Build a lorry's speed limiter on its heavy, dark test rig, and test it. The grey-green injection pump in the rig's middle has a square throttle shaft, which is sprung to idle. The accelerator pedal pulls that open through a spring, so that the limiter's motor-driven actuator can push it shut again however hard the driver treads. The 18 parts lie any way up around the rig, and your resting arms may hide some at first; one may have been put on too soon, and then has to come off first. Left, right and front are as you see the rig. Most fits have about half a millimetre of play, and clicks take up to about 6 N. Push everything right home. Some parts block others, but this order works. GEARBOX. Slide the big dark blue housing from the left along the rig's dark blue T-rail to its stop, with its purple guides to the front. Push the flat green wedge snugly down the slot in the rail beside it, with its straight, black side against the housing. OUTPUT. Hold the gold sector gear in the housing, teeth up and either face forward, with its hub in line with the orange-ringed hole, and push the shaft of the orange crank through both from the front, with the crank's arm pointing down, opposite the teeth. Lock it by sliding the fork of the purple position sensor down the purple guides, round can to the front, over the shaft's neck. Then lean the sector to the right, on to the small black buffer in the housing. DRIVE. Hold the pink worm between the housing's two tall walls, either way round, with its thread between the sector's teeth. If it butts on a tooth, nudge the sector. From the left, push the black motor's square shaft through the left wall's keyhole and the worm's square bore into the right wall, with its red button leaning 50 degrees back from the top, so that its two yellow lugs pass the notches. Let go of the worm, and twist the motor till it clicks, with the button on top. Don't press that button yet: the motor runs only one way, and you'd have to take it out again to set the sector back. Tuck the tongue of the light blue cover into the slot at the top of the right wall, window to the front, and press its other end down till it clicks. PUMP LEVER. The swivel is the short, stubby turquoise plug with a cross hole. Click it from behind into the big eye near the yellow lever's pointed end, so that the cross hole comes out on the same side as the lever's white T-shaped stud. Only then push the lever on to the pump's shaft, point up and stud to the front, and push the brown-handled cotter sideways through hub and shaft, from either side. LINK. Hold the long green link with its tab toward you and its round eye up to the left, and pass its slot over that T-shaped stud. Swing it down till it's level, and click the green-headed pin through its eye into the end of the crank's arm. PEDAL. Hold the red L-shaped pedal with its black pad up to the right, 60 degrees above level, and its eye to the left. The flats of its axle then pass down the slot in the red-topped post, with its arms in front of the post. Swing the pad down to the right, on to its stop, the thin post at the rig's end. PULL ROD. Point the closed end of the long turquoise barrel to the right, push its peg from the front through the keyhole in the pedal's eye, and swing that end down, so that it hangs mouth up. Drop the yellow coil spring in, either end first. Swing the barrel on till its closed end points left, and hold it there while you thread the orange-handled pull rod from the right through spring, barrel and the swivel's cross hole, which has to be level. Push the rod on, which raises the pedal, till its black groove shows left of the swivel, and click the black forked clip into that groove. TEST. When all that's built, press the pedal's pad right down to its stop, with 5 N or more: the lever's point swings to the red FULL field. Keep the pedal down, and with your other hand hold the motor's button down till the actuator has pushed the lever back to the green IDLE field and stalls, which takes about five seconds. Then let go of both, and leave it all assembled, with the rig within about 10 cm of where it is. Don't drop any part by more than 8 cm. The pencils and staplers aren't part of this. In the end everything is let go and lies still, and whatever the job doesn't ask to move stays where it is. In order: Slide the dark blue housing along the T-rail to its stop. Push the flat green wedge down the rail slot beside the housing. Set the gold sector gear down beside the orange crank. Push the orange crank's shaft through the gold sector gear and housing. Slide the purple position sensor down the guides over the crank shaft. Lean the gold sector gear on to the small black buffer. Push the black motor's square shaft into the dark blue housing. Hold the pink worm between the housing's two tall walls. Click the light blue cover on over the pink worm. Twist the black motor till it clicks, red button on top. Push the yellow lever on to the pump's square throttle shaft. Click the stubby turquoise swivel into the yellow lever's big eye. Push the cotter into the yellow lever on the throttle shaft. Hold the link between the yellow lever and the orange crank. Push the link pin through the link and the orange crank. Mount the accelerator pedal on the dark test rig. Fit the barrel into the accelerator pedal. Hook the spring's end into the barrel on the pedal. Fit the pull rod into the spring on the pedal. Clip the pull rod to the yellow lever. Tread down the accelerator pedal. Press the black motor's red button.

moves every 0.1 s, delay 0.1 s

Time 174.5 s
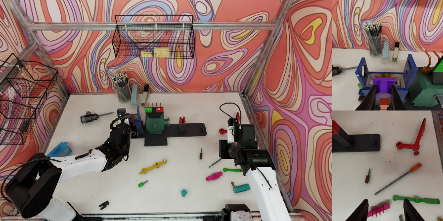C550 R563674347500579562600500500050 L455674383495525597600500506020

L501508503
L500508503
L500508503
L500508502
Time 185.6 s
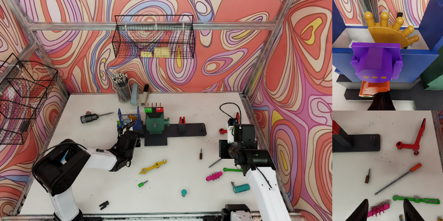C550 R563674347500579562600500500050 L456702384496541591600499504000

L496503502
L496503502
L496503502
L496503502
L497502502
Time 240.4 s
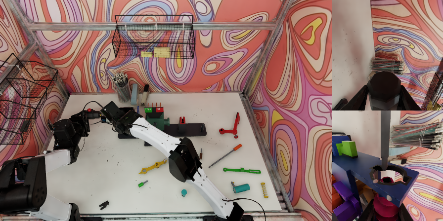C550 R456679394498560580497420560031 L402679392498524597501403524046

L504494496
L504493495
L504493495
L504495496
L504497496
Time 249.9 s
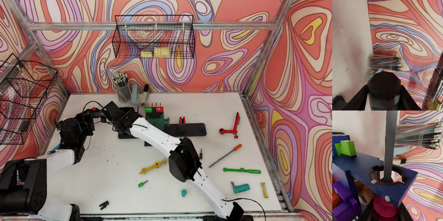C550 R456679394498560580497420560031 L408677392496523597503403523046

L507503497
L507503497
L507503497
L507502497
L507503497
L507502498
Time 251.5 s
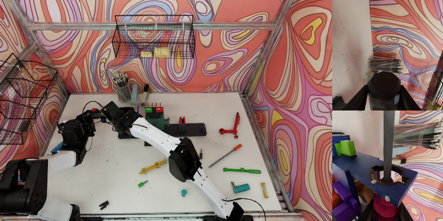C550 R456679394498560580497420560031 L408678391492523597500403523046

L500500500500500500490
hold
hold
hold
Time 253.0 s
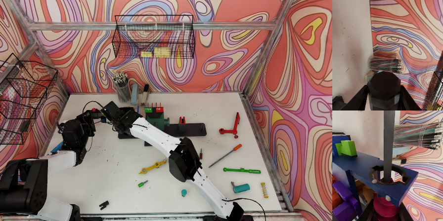C550 R456679394498560580497420560031 L408678391492523597500403523046

L495500500
L492500500
L489500500
L486500500
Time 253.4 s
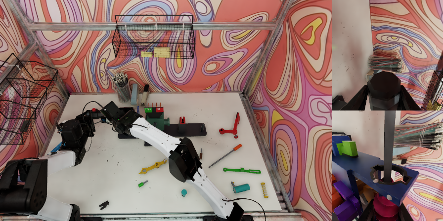C550 R456679394498560580497420560031 L408678391494523597500403523046

L484500500
L482500499
R501500502 L480500499500496501490
R501500502 L481500499500495501490
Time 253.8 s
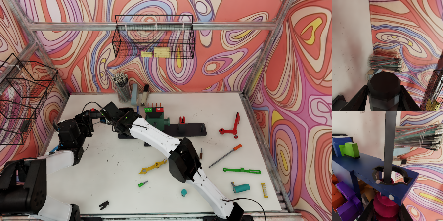C550 R455679393498561580496420560031 L406678391497523597501403523046

R503500503 L479500499500494501490
R504499504 L481500499500493501490
R503499504 L483500499500493501490
R503499504 L485500500500493501490
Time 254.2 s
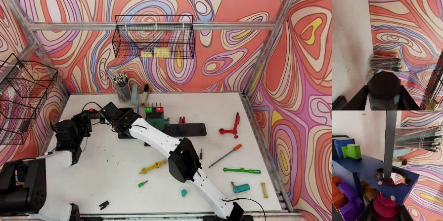C550 R455680393497561579496421561031 L405678391498523597501403523046

R504499504 L485500500500493501490
R503500504 L485500500500493501490
R503500503 L485501499499493501490
R503500503 L485501499499493501490
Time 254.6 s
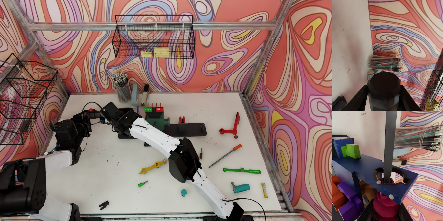C550 R455679393497561579496421561031 L404678391498522598501402522046

R501501502 L488501500499494501490
R498501499 L492501500499495501490
R498501499 L494502500499497501490
R499501499 L496501500
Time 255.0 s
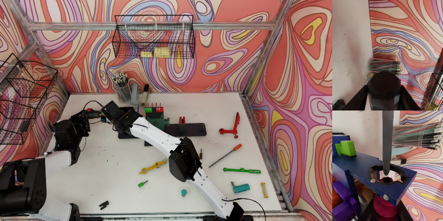C550 R456679394498560580497420560031 L402678391494522597500402522046

R499501499 L498501500
R499501499
R499501499
R499501499
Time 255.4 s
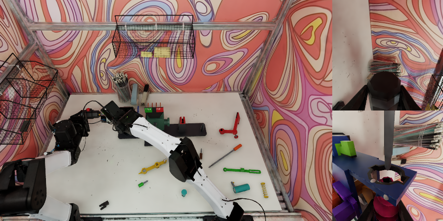C550 R456679394498560580497420560031 L401678391493522597500402522046

hold
hold
R499501499
hold
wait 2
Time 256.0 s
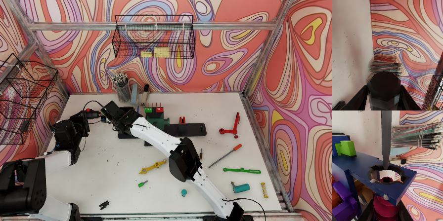C550 R456679394498560580497420560031 L401678391493523597500403523046

hold
hold
R499502499
R499502499
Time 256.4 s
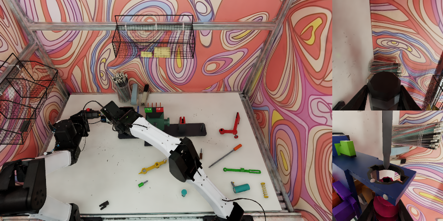C550 R456679394498560580497420560031 L401678391493523597500403523046

R499502499 L504500501500503499490
R499502499 L507500502501506498490
R499502499 L505501503500506498490
R499502500 L504503504500505498490
L503503504500504498490
L504505503499503498490
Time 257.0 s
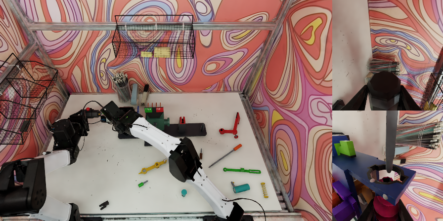C550 R456679394498560580497420560031 L401677392496522598500402522046

L504507502
L503508502
L503508501
L503508501
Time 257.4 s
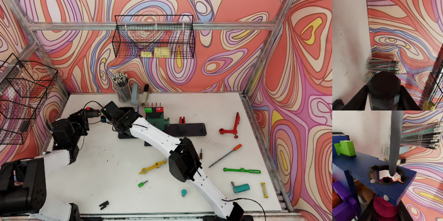C550 R456679394498560580497420560031 L402676392497521598500402521046

L502507501
L501505501
L501502500
hold
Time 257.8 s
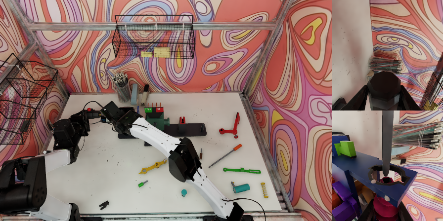C550 R456679394499560580497420560031 L402678392499523597499403523046

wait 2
L501499500501499501490
L502499500
L503499500
L503500500
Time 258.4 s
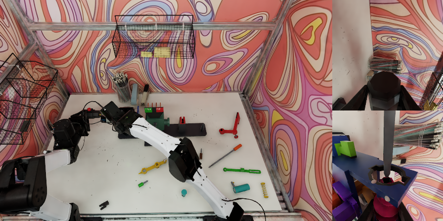C550 R456679394499560580497420560031 L402678392499523597499403523046

L504500500
L505501500
L504501500
L504501500
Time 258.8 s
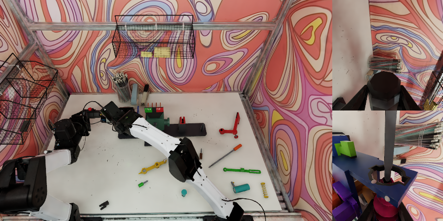C550 R456679394499560580497420560031 L403678392499522597499403522046

L504501499
L504501499
L505501499
L506501499
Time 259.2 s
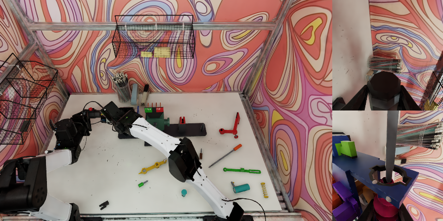C550 R456679394499560580497420560031 L404678392498522597499403522046

L504501499
L501501499
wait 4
L502501499
L505501498
L506500498
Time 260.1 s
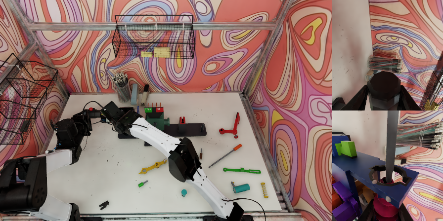C550 R456679394499560580497420560031 L404678392498523597500403523046

L506499497
L505499497
L504498496
L505498496
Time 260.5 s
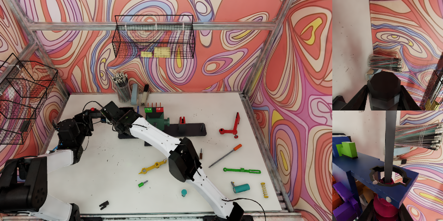C550 R456679394498560580497420560031 L406678392498523597500403523046

L505496495
L506496496
L508496496
L507496497
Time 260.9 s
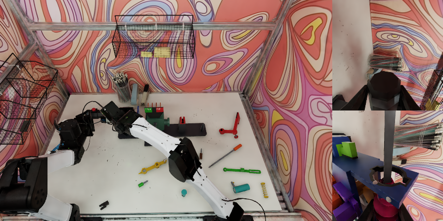C550 R456679394498560580497420560031 L407678392497523597500403523046

L508496497
L511496498
L513497498
L500500500500500500490
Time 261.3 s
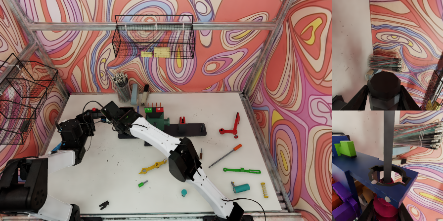C550 R456679394498560580497420560031 L408678392495523597500403523046

L500500500500500500490
hold
hold
L500500500
L499500500
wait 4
L512502498500507496490
L523504497500512493490
L520503500499513496490
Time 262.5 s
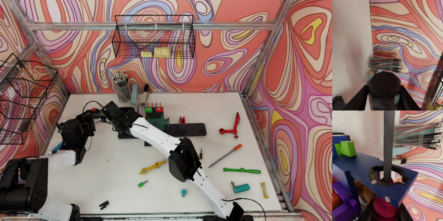C550 R456679394498560580497420560031 L408678392494523597499403523046

L514501503498512500490
L513495503499509504490
L513490501499505506490
L513489497500502504490
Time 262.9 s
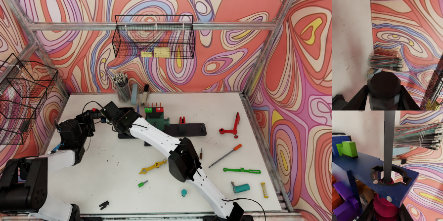C550 R456679394498560580497420560031 L408679392497523597499403523046

L513488492501499502490
L516492492502501497490
L519497493503504493490
L520502498502510492490
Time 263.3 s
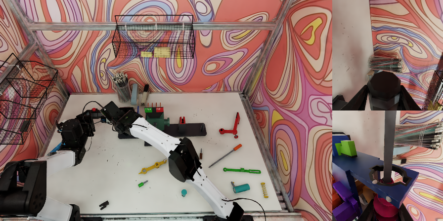C550 R456679394499560580497420560031 L408678391493524597501403524046

L520504502501514493490
L518502506500515497490
L516500508499514501490
L515492506500510504490
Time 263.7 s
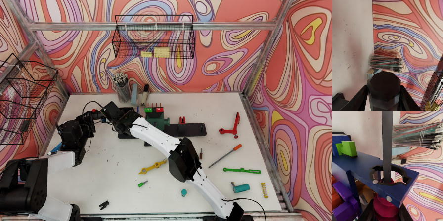C550 R456679394498560580497420560031 L408679391496523597497403523046

L513487503500506506490
L512490500501503503490
L510494497501501499490
L509496497
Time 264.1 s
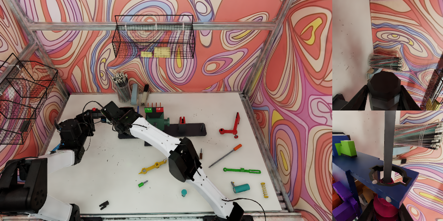C550 R456679394498560580497420560031 L408678392497523597500403523046

L507497497500501499490
L507497497
L507496498
L507496498
L507496498
L507496498
L507496498
L507496498
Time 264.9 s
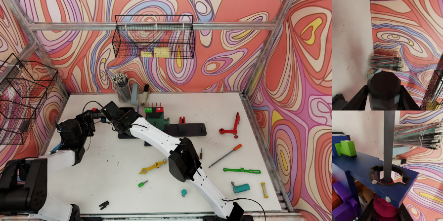C550 R456679394498560580497420560031 L408678392496523597499403523046

L507497498
L507497499501503500490
L506497500501503499490
L506497500501503499490
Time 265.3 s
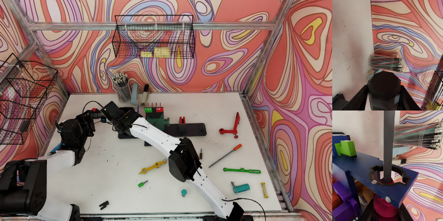C550 R456679394498560580497420560031 L408678391495524597500403524046

L506497500501503499490
L509497500501504499490
L512497501502504499490
L512497501502504499490
L515497502502504499490
L500500500500500500490
hold
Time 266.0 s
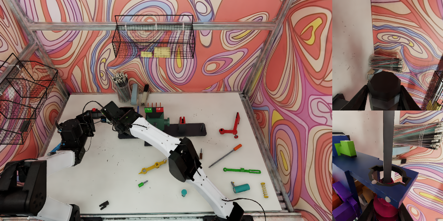C550 R456679394498560580497420560031 L408678391494524597500403524046

hold
hold
L500500500
L499500500
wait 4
L498500500
L496500500500502500490
L493500500
L491500500
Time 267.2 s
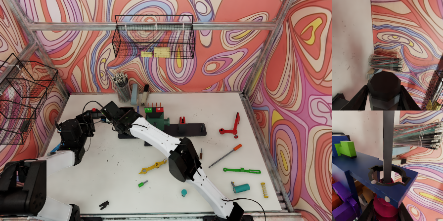C550 R456679394498560580497420560031 L408678391495524597500403524046

L488500500
L485500500
L482500500
L480501500500496501490
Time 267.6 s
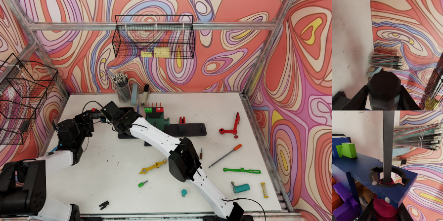C550 R455679394497560580497420560031 L407678391500524597499403524046

R502500500 L479501500500496501490
R503500500 L477501500500495502490
R503500500 L476501500500494502490
R504500500 L475501500500492502490
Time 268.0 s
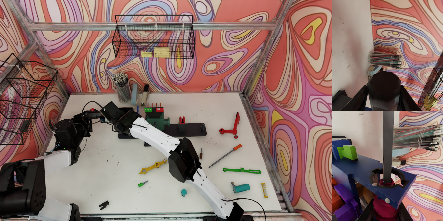C550 R455679394497560580498420560031 L406678391503524597499403524045

R504500500 L477501500500492502490
R504501500 L478501501500491502490
R504501501 L478501501500491502490
R504501501 L478501501500490503490
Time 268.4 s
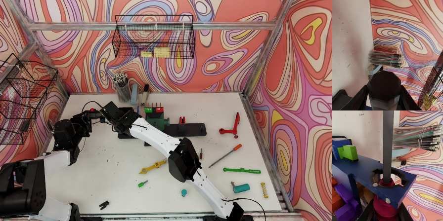C550 R455679394497560580497420560031 L406678391505524597499403524045

R504500501 L477501501500490502490
R504500500 L477501501500490502490
R503500500 L479501501500491502490
R502500500 L483501501499492502490
L487502501499493502490
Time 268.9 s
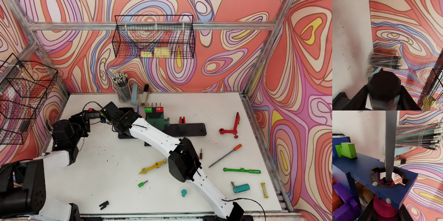C550 R456679394498560580497420560031 L403677391503523597499403523045

L491503501499495501490
L495503501499497501490
L497502501
L499503501
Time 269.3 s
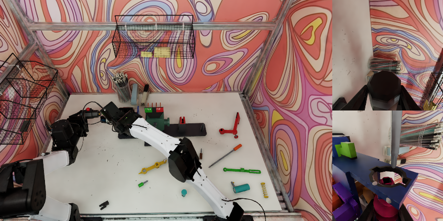C550 R456679394499560580497420560031 L401677391497523597499403523045

L500503501
L501503501
L501502501
hold
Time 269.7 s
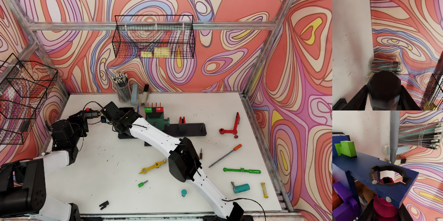C550 R456679394499560580497420560031 L400678391497523597499403523045

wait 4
L504500499
L506500498499502500490
L507499497499503499490
L507497497500503499490
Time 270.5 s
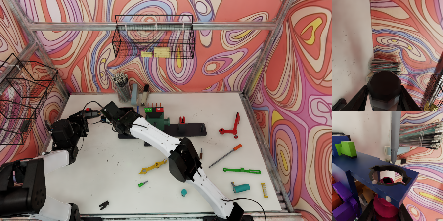C550 R456679394498560580497420560031 L400678391497524597499403524045

L507495496
L508492496501503500490
L507492496
L506493496
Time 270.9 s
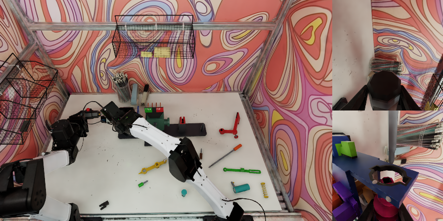C550 R456679394498560580497420560031 L401678391497524597499403524045

L506494497
L505495497
L505495497
L505495497
L505495498
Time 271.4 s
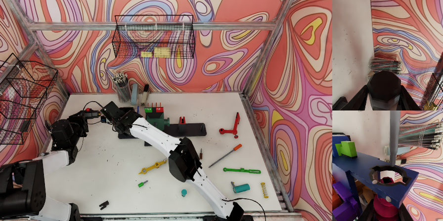C550 R456679394498560580497420560031 L401677390498524597499403524045

L503498498
L503501499
L502503499
L502503499
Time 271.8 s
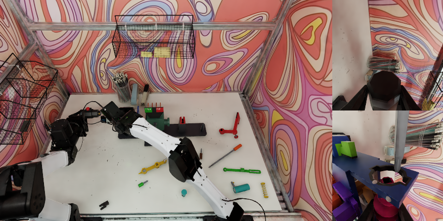C550 R456679394498560580497420560031 L401676390499523597499403523045

L501502499
L501502499
L500502499
L500502499
L500502499
L500502499
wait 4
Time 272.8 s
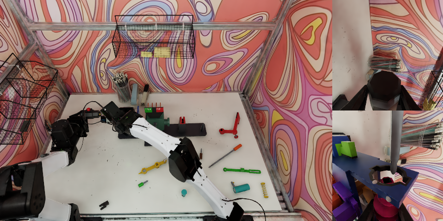C550 R456679394498560580497420560031 L402676390499523597500403523045

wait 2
L499500500500498500490
L500500500
L501500500
L501500500
L501500500
L502499500
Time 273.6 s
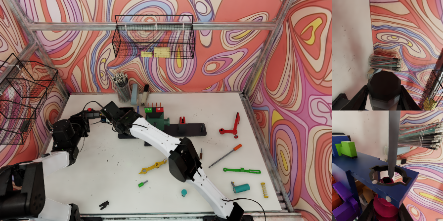C550 R456679394498560580497420560031 L403677390499524597500403524045

L502499500
L503498501
L504498501
L504498501
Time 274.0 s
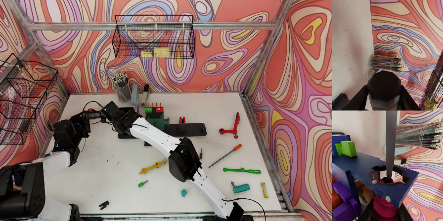C550 R456679394498560580497420560031 L404677390498524597500403524045

L505498501
L504498502
L500500500500500500490
hold
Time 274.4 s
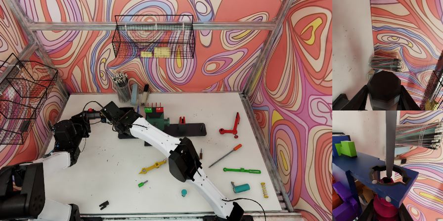C550 R456679394498560580497420560031 L404677389497524597500403524045

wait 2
L501500501
hold
L502500502
L504500502
L505500503501500499490
L506500504
L508500504
L508500505
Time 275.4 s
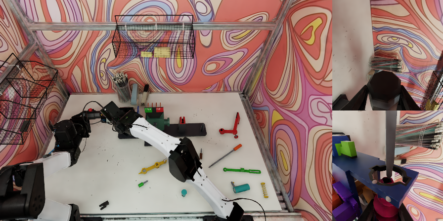C550 R456679394498560580497420560031 L404677389496524597501403524045

L509500505
L510500506
L512500506502502498490
L514500507502503498490
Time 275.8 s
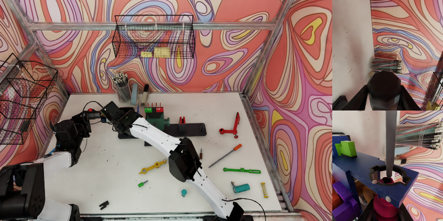C550 R456679394498560580497420560031 L404677389494524597501403524045

L500500500500500500490
hold
hold
hold
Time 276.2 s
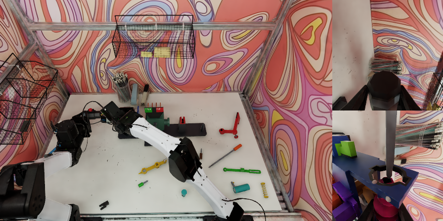C550 R456679394498560580497420560031 L404677390493524597501403524045

L500500500
L499500500
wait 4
L499500501
L495500500
